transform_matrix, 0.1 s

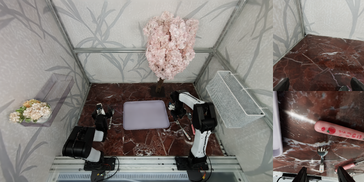R 301 -273 51, -32 -14 -94, 43 -90 -1, 45. L 358 335 118, 94 29 -17, 29 -96 1, 94. Camera -101 56 890, 64 0 -77, 0 -100 -1
right matrix: 0.845 0.429 -0.319 0.301 0.405 -0.903 -0.143 -0.273 -0.350 -0.008 -0.937 0.051; gripper: 0.045
left matrix: 0.160 0.290 0.943 0.358 0.055 -0.957 0.285 0.335 0.986 0.006 -0.169 0.118; gripper: 0.094

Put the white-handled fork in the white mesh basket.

right matrix: 0.851 0.421 -0.314 0.302 0.394 -0.907 -0.148 -0.274 -0.347 0.002 -0.938 0.027
